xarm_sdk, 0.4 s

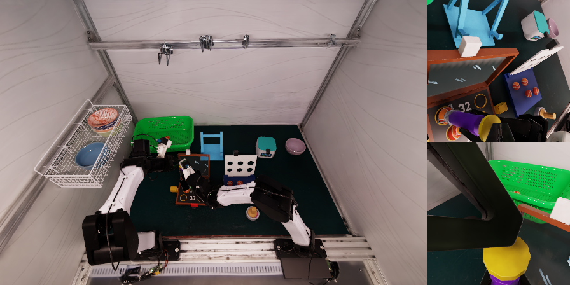R 315 204 142, 79 56 -26, 58 -81 -1, 21. L 316 215 208, 44 -69 -58, -31 -72 62, 0. Camera -129 57 874, 65 0 -76, -1 -100 -1
right.set_servo_cartesian([314.9, 204.5, 141.6, -178.5, -75.1, 34.0])
right.set_gripper_position(188)
left.set_servo_cartesian([316.3, 215.2, 208.3, 132.6, -31.9, 6.8])
left.set_gripper_position(0)

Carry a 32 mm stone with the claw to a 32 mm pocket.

right.set_servo_cartesian([313.1, 205.2, 132.1, -177.4, -75.3, 33.4])
right.set_gripper_position(0)
left.set_servo_cartesian([317.1, 212.3, 195.3, 132.4, -32.6, 7.3])
